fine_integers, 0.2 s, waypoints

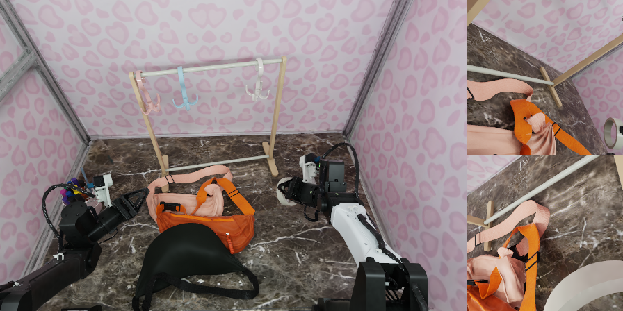R 352 -224 165, 59 57 -57, 6 -74 -67, 10. L 327 204 186, 78 -62 -12, -32 -55 77, 62. Camera -111 -68 871, 65 -1 -76, -2 -100 -1
35164,-22363,16532,-22884,2154,-7773,1023,32706,20403,18576,18240,1926,11585,6212

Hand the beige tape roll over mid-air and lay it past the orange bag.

34340,-16200,22562,-19460,1444,-7706,578,31849,15916,20382,16542,1004,8782,5762
